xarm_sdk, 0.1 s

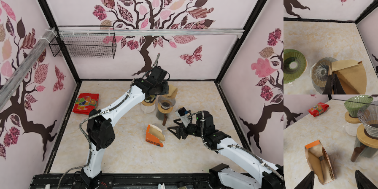R 249 -114 155, 48 74 -48, 75 -62 -21, 68. L 421 -67 263, 59 -45 -67, -26 -89 37, 0. Camera -152 57 885, 65 0 -76, 0 -100 0
right.set_servo_cartesian([249.3, -114.3, 155.0, -156.3, -58.6, 29.9])
right.set_gripper_position(603)
left.set_servo_cartesian([421.2, -66.5, 262.5, 151.5, -39.9, 3.1])
left.set_gripper_position(4)

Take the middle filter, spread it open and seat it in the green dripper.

right.set_servo_cartesian([234.4, -96.7, 130.4, -164.6, -62.8, 45.6])
right.set_gripper_position(658)
left.set_servo_cartesian([429.0, -61.1, 231.0, 153.9, -32.6, 1.7])
left.set_gripper_position(0)
